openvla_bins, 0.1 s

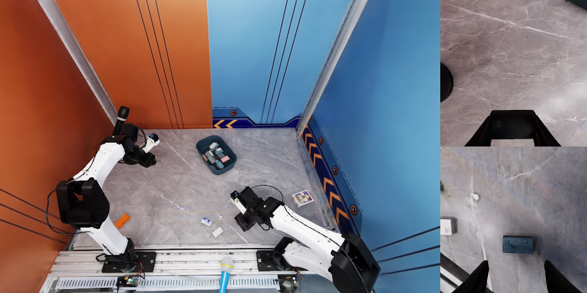R 106 312 808, -21 44 87, 77 -47 42, 63. L -336 69 894, 19 33 92, 85 41 -32, 44. Camera 874, -1 -64 -76

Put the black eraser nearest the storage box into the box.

128 128 128 129 128 128 171 150 124 131 130 134 133 86
